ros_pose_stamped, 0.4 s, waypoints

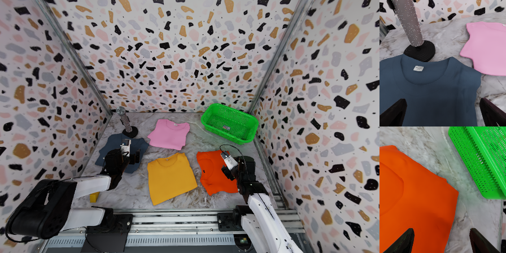R 262 -297 100, 75 6 -65, 43 -80 42, 66. L 356 280 86, 90 1 -44, -5 -99 -13, 93. Camera -56 -59 798, 64 -2 -77, -1 -100 1
right_pose: {position: {x: 0.2618, y: -0.2971, z: 0.1002}, orientation: {x: 0.859, y: 0.299, z: 0.402, w: 0.104}}
right_gripper: {position: 0.0663}
left_pose: {position: {x: 0.3559, y: 0.2796, z: 0.0861}, orientation: {x: -0.847, y: 0.056, z: -0.527, w: 0.042}}
left_gripper: {position: 0.0930}

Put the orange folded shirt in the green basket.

right_pose: {position: {x: 0.2208, y: -0.2793, z: 0.1079}, orientation: {x: 0.810, y: 0.496, z: 0.295, w: 0.106}}
right_gripper: {position: 0.0579}
